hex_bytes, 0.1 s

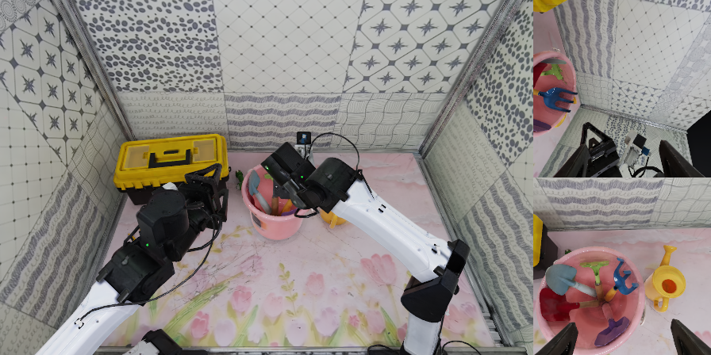R 88 585 469, 8 67 74, 100 -6 -6, 87. L -99 508 399, 36 18 92, -12 -96 23, 67. Camera 889, 0 78 63, 100 0 0

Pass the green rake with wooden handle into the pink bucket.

81883D78A83482C81A0EF800800800800800800460
